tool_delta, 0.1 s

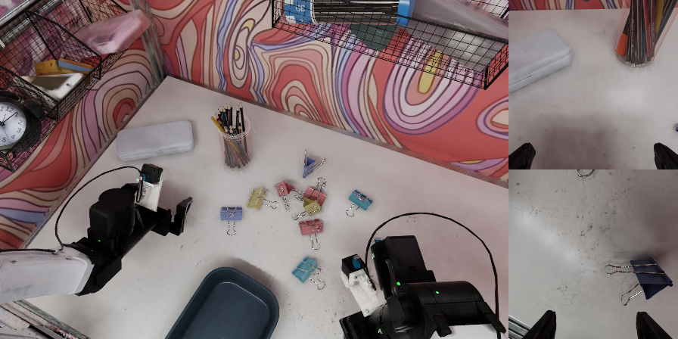R 193 622 52, -4 100 -2, 95 4 32, 64. L -194 655 338, 33 49 81, 92 2 -39, 93. Camera 722, 0 85 53, 100 0 0

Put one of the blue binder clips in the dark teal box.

R498527491498501472501 L500500500
